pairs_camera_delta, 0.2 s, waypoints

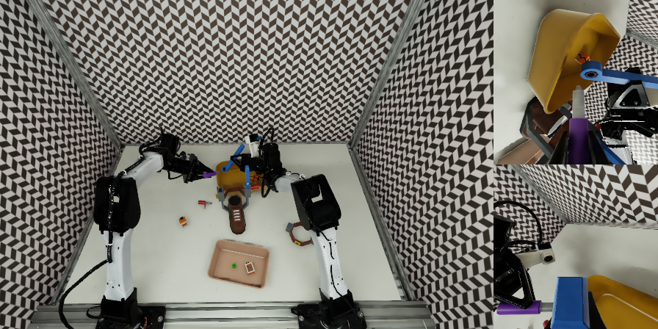R -49 -27 1004, -84 -26 48, 51 -8 86, 12. L -147 35 969, 87 25 44, 40 -87 -29, 18. Camera 892, -1 -63 -77

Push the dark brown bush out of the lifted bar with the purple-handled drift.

R: position x=+0 y=+0 z=+0 rotation rx=+0.1 ry=+0.1 rz=+0.0 grip=-12 | L: position x=+11 y=-10 z=-4 rotation rx=-1.0 ry=+3.0 rz=-1.8 grip=-18
